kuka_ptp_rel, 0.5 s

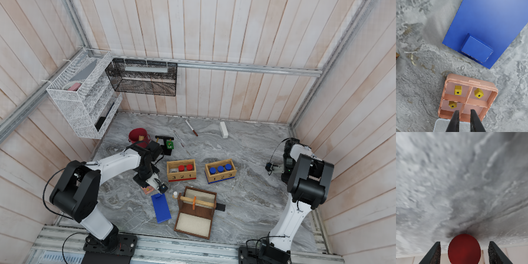R joints -18 121 84 -54 23 -83, 340 -479 22, -15 -35 -93, 91 -41 1, 48. L joints -22 95 58 -54 -1 100, 251 205 52, 0 3 -100, -85 53 2, 13. Camera -106 -41 880, 64 4 -77, 9 -100 2

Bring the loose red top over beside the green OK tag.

R: GRIP(48.8)
L: PTP_REL {A1 -0.16, A2 0.40, A3 -1.61, A4 2.37, A5 0.01, A6 -0.30}
L: GRIP(11.9)
